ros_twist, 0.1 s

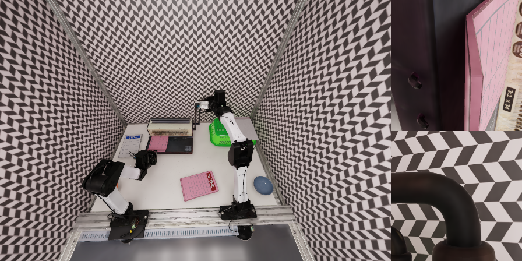R 618 -156 331, 85 42 -32, 36 -2 93, 24. L 400 211 58, 88 -18 -44, 44 -2 90, 2. Camera -126 -61 883, 65 -3 -76, -5 -100 0

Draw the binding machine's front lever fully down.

right_twist: {linear: {x: 0.000, y: 0.000, z: 0.000}, angular: {x: 0.00, y: 0.00, z: 0.00}}
right_gripper: {position: 0.021}
left_twist: {linear: {x: 0.000, y: 0.000, z: -0.004}, angular: {x: 0.00, y: 0.00, z: 0.00}}
left_gripper: {position: 0.000}
